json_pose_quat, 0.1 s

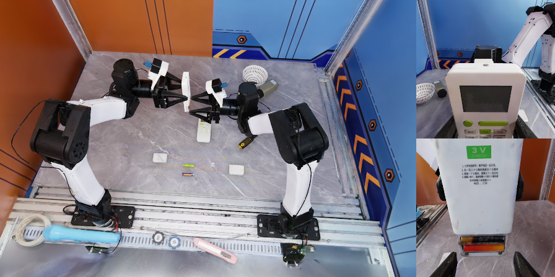R 353 27 178, 2 100 -2, 100 -2 -5, 60. L 353 59 246, 0 -100 0, -100 0 3, 54. Camera -162 -40 842, 50 2 -86, 6 -100 1
{"right": {"position": [0.353, 0.027, 0.178], "rotation": [0.503, -0.521, -0.487, -0.488], "gripper": 0.060}, "left": {"position": [0.353, 0.059, 0.246], "rotation": [0.509, 0.509, -0.493, 0.489], "gripper": 0.054}}

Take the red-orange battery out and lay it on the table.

{"right": {"position": [0.353, 0.026, 0.181], "rotation": [0.503, -0.512, -0.490, -0.494]}, "left": {"rotation": [0.509, 0.508, -0.493, 0.490], "gripper": 0.013}}
